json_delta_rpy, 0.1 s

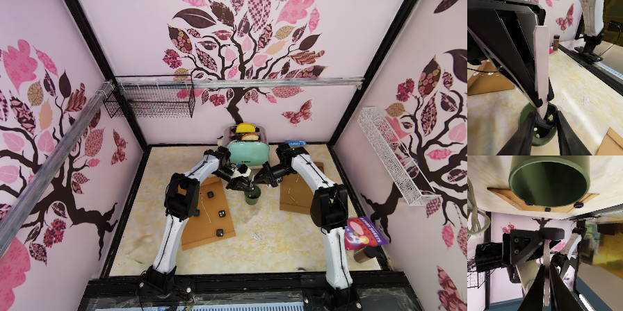R 397 -12 179, -28 89 -37, -94 -32 -7, 9. L 395 11 134, -28 -89 -37, -95 30 1, 32. Camera -85 39 907, 65 5 -76, 8 -100 0

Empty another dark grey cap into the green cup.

{"right": {"position": {"x": 0.4, "y": 0.4, "z": 0.1}, "rotation": {"roll": 0.1, "pitch": -0.1, "yaw": -0.1}, "grip": 0.00}, "left": {"position": {"x": -0.9, "y": -1.2, "z": 0.0}, "rotation": {"roll": -0.2, "pitch": -0.1, "yaw": -0.1}, "grip": 0.22}}
